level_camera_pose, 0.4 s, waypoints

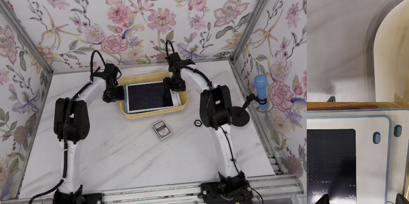R 81 799 602, -15 96 23, 99 13 10, 63. L -206 821 561, 12 97 23, 98 -14 10, 46. Camera 847, -2 84 55, 100 2 0
R520700401485596523599513510063 L448705390512597523598486510046

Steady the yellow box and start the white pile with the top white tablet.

R515698400466592518594533510064 L459705392534590527592462510046
